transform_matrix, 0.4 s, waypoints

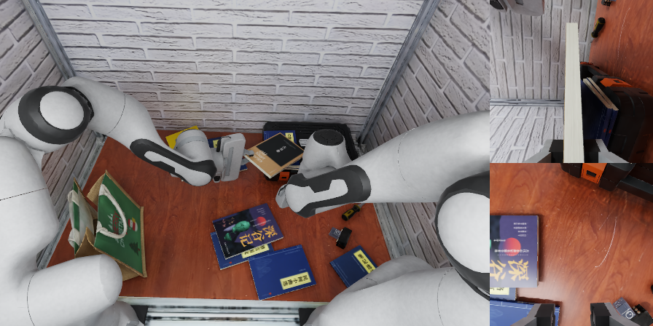R 334 -241 160, 0 0 -100, 39 -92 0, 26. L 524 -72 145, 31 -94 -15, -10 12 -99, 12. Camera -115 -40 891, 63 -1 -78, 1 -100 3
right matrix: 0.920 0.391 -0.004 0.334 0.391 -0.920 -0.002 -0.241 -0.004 0.001 -1.000 0.160; gripper: 0.026
left matrix: -0.946 -0.102 0.308 0.524 -0.320 0.124 -0.939 -0.072 0.058 -0.987 -0.150 0.145; gripper: 0.012

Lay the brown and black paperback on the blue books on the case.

right matrix: 0.920 0.391 -0.004 0.334 0.391 -0.920 -0.002 -0.241 -0.004 0.000 -1.000 0.160
left matrix: -0.947 -0.061 0.315 0.525 -0.320 0.079 -0.944 -0.073 0.033 -0.995 -0.094 0.129; gripper: 0.000
